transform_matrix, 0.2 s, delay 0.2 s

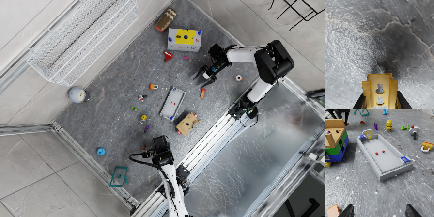R 287 -206 58, 13 94 -32, 99 -14 1, 61. L 164 213 35, -5 4 -100, 77 -63 -6, 34. Camera 289 91 928, 5 -5 -100, -73 -68 0
right matrix: 0.034 0.991 0.131 0.287 0.321 -0.135 0.938 -0.206 0.947 0.010 -0.322 0.058; gripper: 0.061
left matrix: 0.635 0.771 -0.047 0.164 0.773 -0.634 0.035 0.213 -0.002 -0.058 -0.998 0.035; gripper: 0.034

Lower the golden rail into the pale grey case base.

right matrix: 0.034 0.991 0.132 0.287 0.318 -0.136 0.938 -0.206 0.948 0.010 -0.319 0.058; gripper: 0.060
left matrix: 0.690 0.724 -0.023 0.186 0.724 -0.689 0.017 0.180 -0.004 -0.029 -1.000 0.147; gripper: 0.000
